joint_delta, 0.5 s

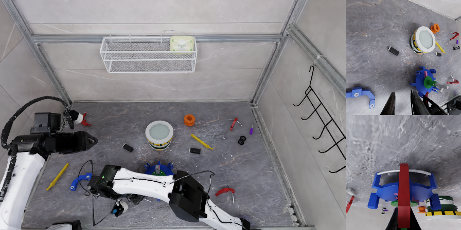R joints 75 135 121 -91 26 -58, 176 61 90, 36 -35 -87, 70 71 0, 10. L joints 4 68 71 -58 27 -7, 297 250 246, 52 -43 -74, -9 -89 45, 20. Camera -120 -51 885, 65 -1 -76, -2 -100 0

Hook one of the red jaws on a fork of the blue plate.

R500493491504500495490 L500500500500500500499
